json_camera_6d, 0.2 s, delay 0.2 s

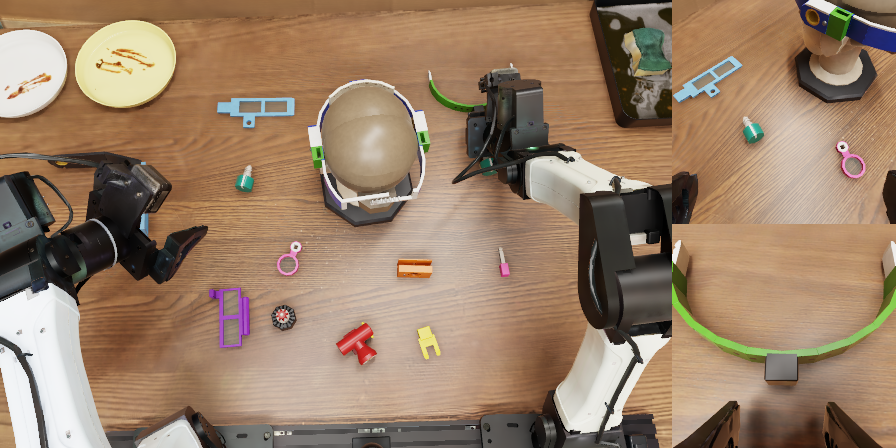R 251 -175 958, -5 -42 91, 99 -10 1, 41. L -206 -17 716, 57 -38 73, 73 64 -24, 89. Camera 888, -3 -33 -94
{"right": {"position": [0.251, -0.175, 0.958], "rotation": [-0.091, -0.901, -0.423, 0.995, -0.103, 0.007], "gripper": 0.041}, "left": {"position": [-0.206, -0.017, 0.716], "rotation": [0.374, -0.673, -0.639, 0.732, 0.637, -0.242], "gripper": 0.089}}

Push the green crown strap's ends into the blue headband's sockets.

{"right": {"position": [0.249, -0.186, 0.973], "rotation": [-0.085, -0.895, -0.439, 0.995, -0.096, 0.004], "gripper": 0.041}, "left": {"position": [-0.206, -0.017, 0.716], "rotation": [0.374, -0.673, -0.639, 0.732, 0.637, -0.242], "gripper": 0.089}}
